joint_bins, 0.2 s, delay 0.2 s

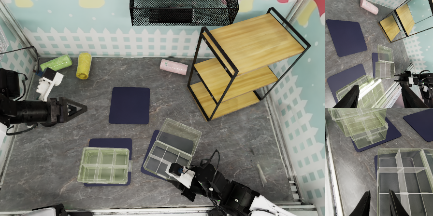R joints 53 46 15 -8 -9 -7, 136 -75 88, 33 71 -62, 91 -42 0, 27. L joints 9 80 85 -73 52 9, 296 220 292, 36 -73 -58, -31 -68 66, 64. Camera -5 -3 863, 47 -5 -88, -2 -100 4

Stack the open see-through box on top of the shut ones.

129 131 124 135 129 128 77 128 128 128 128 128 128 179
